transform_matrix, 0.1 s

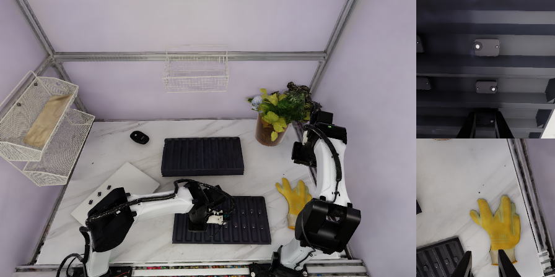R 331 -410 212, 28 -9 -96, -30 -95 0, 27. L 170 -27 28, 1 0 -100, -100 3 -1, 17. Camera -121 -55 905, 63 -2 -77, -2 -100 0
right matrix: 0.912 -0.304 0.276 0.331 -0.290 -0.953 -0.090 -0.410 0.290 0.002 -0.957 0.212; gripper: 0.027
left matrix: -0.031 -0.999 0.008 0.170 -1.000 0.031 0.000 -0.027 0.000 -0.008 -1.000 0.028; gripper: 0.017

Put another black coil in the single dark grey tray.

right matrix: 0.912 -0.304 0.276 0.331 -0.290 -0.953 -0.090 -0.410 0.290 0.003 -0.957 0.213
left matrix: -0.032 -1.000 -0.001 0.171 -0.999 0.032 0.013 -0.026 -0.013 0.002 -1.000 0.021; gripper: 0.001
